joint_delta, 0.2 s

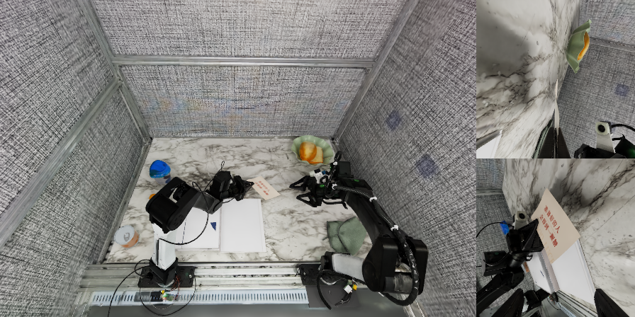R joints -5 71 51 -47 -49 34, 270 -204 164, 33 72 -61, -32 -53 -79, 66. L joints -34 113 46 46 24 -91, 361 -30 82, 47 -83 -31, 30 -18 94, 1. Camera -141 52 868, 64 -2 -77, -2 -100 2

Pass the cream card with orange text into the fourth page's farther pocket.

R562422409753495743499 L488445432625405402499
